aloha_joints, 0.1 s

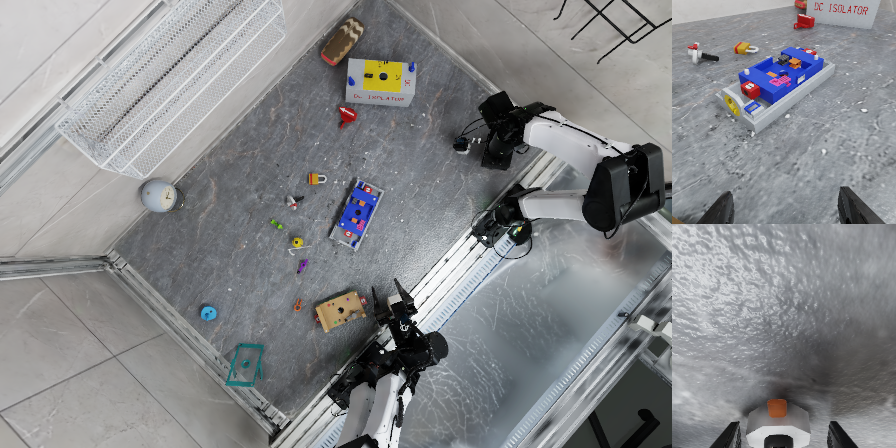R joints -25 81 37 -54 12 -53, 135 -407 22, -21 -13 -97, 49 -87 1, 50. L joints -96 70 7 20 -62 -39, 122 81 79, 84 -44 -31, -46 -89 0, 61. Camera 289 91 928, 5 -5 -100, -73 -68 0
[-1.676, 1.216, 0.131, 0.346, -1.091, -0.679, 0.63, -0.432, 1.418, 0.648, -0.945, 0.212, -0.926, 0.52]

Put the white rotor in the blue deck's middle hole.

[-1.676, 1.216, 0.131, 0.346, -1.091, -0.679, 0.63, -0.434, 1.417, 0.624, -0.923, 0.214, -0.929, 0.52]
